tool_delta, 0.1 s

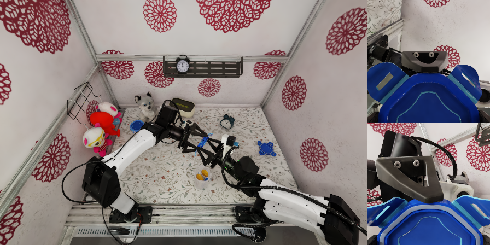R 92 570 349, -75 -17 64, 56 37 74, 85. L 75 568 359, 94 24 -26, 30 -93 23, 85. Camera 879, 0 77 64, 100 0 0

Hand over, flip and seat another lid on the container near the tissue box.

R500500500500500500508 L500500500500500500492
